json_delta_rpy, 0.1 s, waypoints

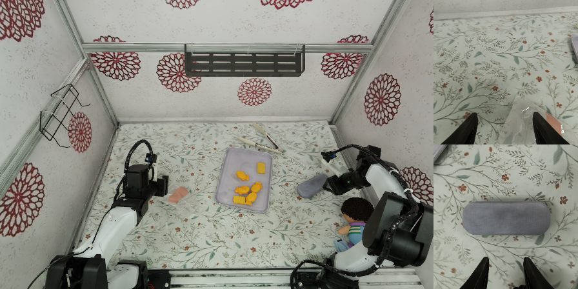R 316 -388 96, 36 20 -91, 44 -90 -2, 40. L 337 271 125, 80 -11 -59, -14 -99 1, 62. Camera -139 59 877, 65 -1 -76, -1 -100 0

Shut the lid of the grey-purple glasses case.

{"done": true}
